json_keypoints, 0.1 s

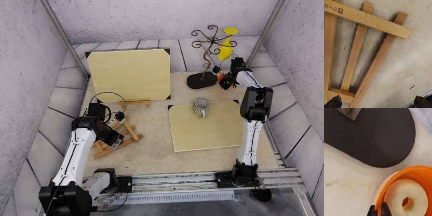R 575 -353 61, 49 11 -86, 62 -74 26, 6. L 191 279 142, 21 -16 -96, -58 -81 1, 80. Camera -149 44 891, 56 0 -83, -4 -100 -2
{"right": {"points": [515.9, -365.7, 165.0, 567.0, -343.4, 57.9, 583.0, -362.6, 64.7]}, "left": {"points": [165.4, 297.8, 257.4, 161.6, 237.9, 142.0, 219.9, 319.4, 141.3]}}

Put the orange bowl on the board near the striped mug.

{"right": {"points": [501.9, -356.6, 192.2, 551.5, -337.7, 84.1, 563.7, -352.9, 89.0]}, "left": {"points": [165.2, 297.7, 257.3, 161.9, 238.3, 141.9, 219.6, 319.0, 141.3]}}
